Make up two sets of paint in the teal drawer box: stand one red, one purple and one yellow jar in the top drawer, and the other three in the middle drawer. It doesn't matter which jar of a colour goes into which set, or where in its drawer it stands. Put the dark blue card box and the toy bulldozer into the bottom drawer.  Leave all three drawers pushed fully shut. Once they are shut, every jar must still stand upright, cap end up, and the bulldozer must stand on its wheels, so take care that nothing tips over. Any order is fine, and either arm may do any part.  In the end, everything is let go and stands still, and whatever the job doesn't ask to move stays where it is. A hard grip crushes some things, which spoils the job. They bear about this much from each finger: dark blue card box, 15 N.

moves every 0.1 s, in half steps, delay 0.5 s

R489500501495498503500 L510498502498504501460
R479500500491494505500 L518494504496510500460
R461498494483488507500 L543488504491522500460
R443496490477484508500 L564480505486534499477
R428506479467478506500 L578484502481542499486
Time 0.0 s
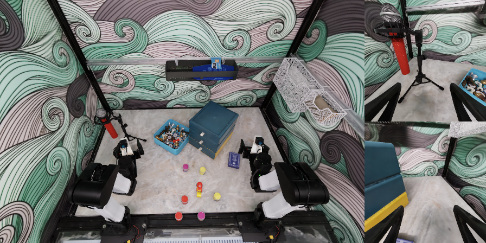C549 R591686378514512598599498486094 L425683375472504596596498528094

R422522469461476503500 L580496498478546500500
R443536469462482502500 L564518498476536501500
R445546461462482500500 L560526493474536502500
R444544455463480499500 L560520489479536502500
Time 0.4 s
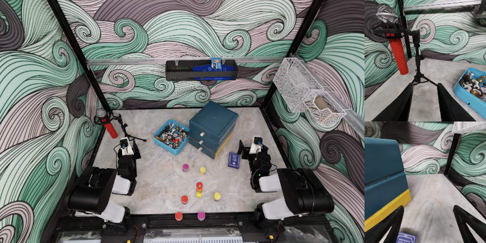C549 R588686377511516598599498489094 L428681374476505597597499524041

R437528454469480501500 L559504487485536501500
R433516454473480501500 L560496484488536502500
R431518455472480499500 L561496483488538504500
R434518451471480497500 L560496480488538504500
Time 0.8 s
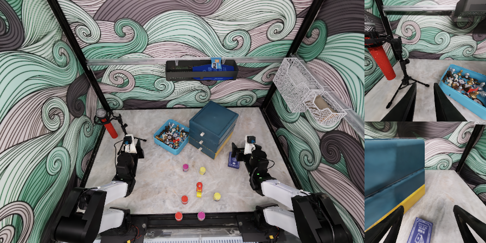C549 R576686373498529596600499502094 L437677374495511599600499505033

R435516453473482496500 L561496479488538504500
R432512457475484495500 L560496477489538506500
R430510458477484494500 L560494477491538505500
R455504474484492495500 L545494483493530504500
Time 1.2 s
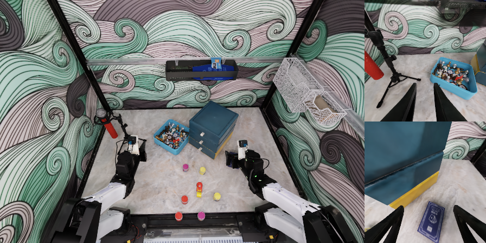C549 R565691365486543589599499516094 L444679371510518598599499490033

R455504479484494495463 L545492483493530504500
R447504481483492493463 L549488481494532505500
R427500477480486492479 L556484477496536505500
R418496482480484492500 L559484475496538505500
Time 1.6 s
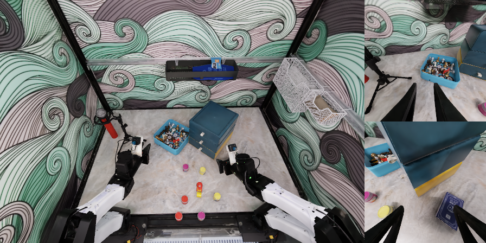C549 R552694357475555579595500531094 L452678368526524594596499473033

R417496485479484491500 L560486473494538505500
R424500488481484490500 L556488473494536505500
R422500489480484488500 L547486478496530505500
R421502487478482489500 L535488481497526504500
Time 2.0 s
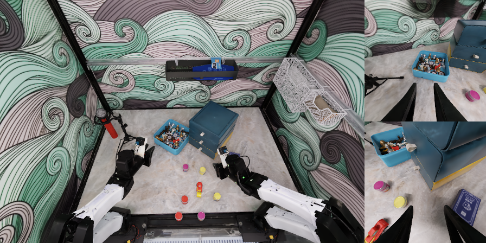C549 R543697351470565570592499540058 L458679365538528588592499461033

R421500487478480489500 L529488487499520503500
R450500490485488492500 L522486491501516502500
R458502488485488492500 L516486496503510501500
R462502488486488491500 L511484499503508501500
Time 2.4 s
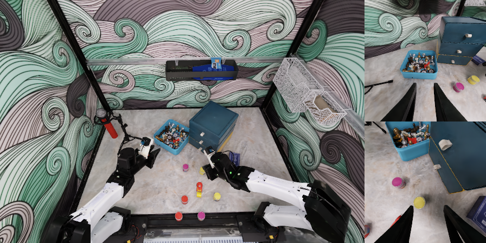C549 R529698349467573560587499550057 L466678362551533579584499446033

R455500492487488493500 L509484500504506500500
R460498492490488494500 L509484500504506500500
R467498493490490494500 L507484501504504500500
R473498492492490493500 L505484502
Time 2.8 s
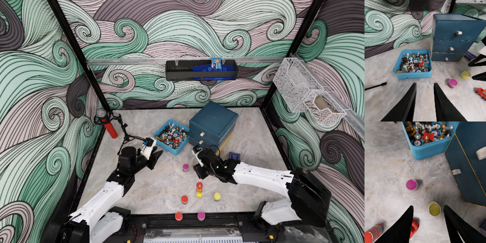C549 R518698348466580550582499557057 L469679360557535575580498440033

R479498495495492496500 L505488502
R481498494495492496500 L503494501
R481500494495492496500
R475498495495492496500
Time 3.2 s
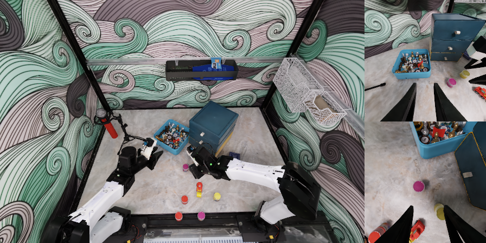C549 R513699347467584544579500561057 L470678359558535574579499439033

R475496495495492496500
R482496496495494496500
R487496498498494496500
R492498497
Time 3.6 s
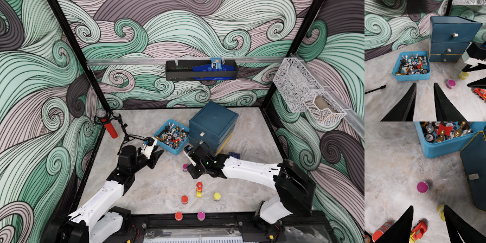C549 R510699347467585540578500563057 L470677360559534573578500438033

R494498497
R492496497
R492498497
R493496499
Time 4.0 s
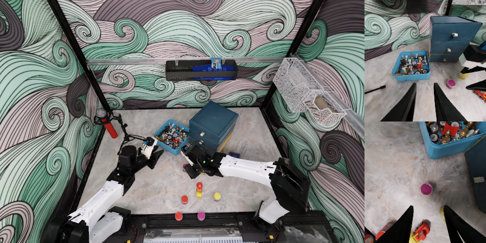C549 R508699346468587538576500565057 L470677360559534573578500438033

R496498500
hold
hold
hold
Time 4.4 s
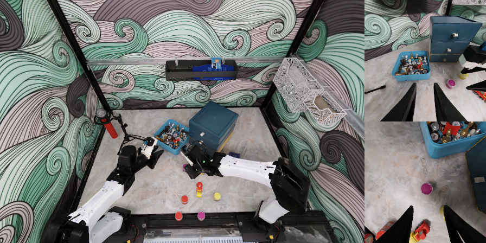C549 R507699346468587538576500565057 L470677360559534573578500438033

R496510505
R491520509
R483546520
R474562532502502504500
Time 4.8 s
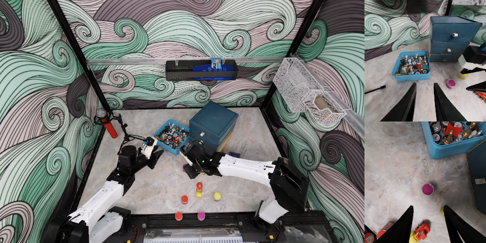C549 R507699346468587537575499566057 L470677360559534573578500438033

R476550528503502505500
R476544528503502505500
R477540533504502507500
R480536531504504507500
R484530529504504507500
R488508524506502508500
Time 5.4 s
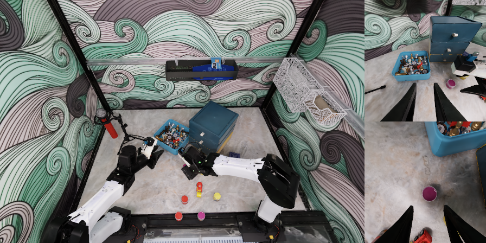C549 R505707347470589535574499567057 L470677360559534573578500438033

R491496521506502508500
R495494516505502506500
R500496513
R502498512
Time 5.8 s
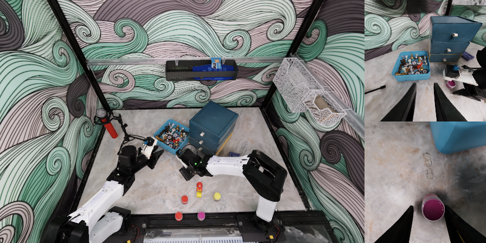C549 R502715350470589534574499567057 L470677360559534573578500438033

R502498512
R503500510
R503500505
R503502501500502500460
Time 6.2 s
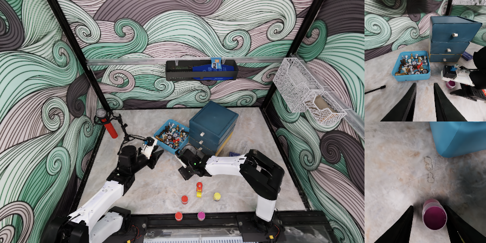C549 R500716351468588536574499567057 L470677360559534573578500438033

R504504498499502498460
R504504498499502498462
R504504498499502498469
R504504498499502498469
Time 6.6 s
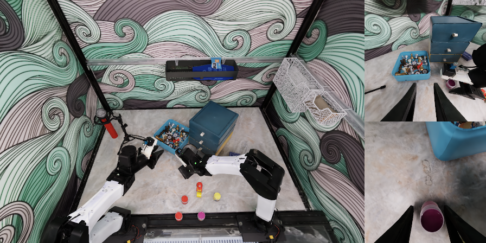C549 R500715353467587537575500567057 L470677360559534573578500438033

R505504497499500498469
R505492497
R505480497
R517452493
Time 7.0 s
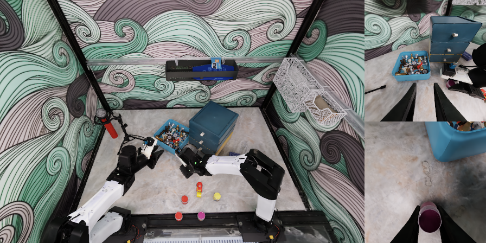C549 R500715353467587538575500566033 L470677360559534573578500438033

R527424490
R527416490
R528400492
R533400489
R542400485
R545396483
R544396481501494502490
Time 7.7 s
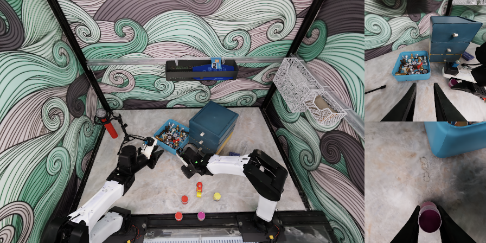C549 R503712351469588536575499566033 L470677360559534573578500438033

R545398478499492503490
R548402475498492501490 L509498500
R549404472498492501490 L518498500
R549404472498492501490 L526496502
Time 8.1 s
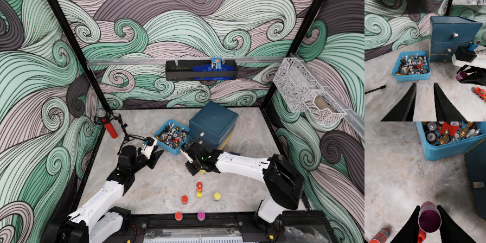C549 R508700350469587537576499565033 L470677360559534573578500438033

R549404472498494501490 L545490504
R550404471500494500490 L561486509
R551404468500494500490 L573482509
R549412468498492501490 L573480514501492497500
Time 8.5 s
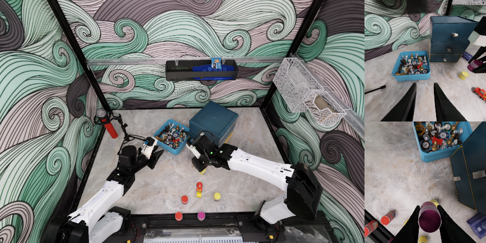C549 R515686349469587538576499565033 L471677359559534573578500437033

R547418469498492501490 L572478516503488496500
R543426470497492499490 L573476518503488496500
R532444472497494499490 L552482518503488496500
R525456475498494501490 L543482518503488496500
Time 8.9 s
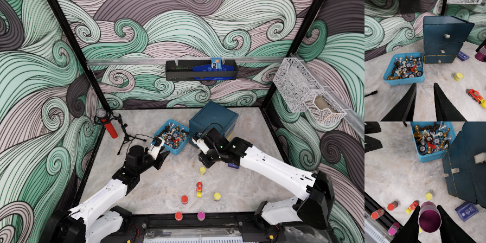C549 R522673347468587538575499566033 L480676358562535571575500434033

R519466476499494503490 L540486515501488497500
R517468480500494504490 L541486513501490497500
R512464485503494505490 L539488509501492497500
R509464486503496505490 L528494510501492497500
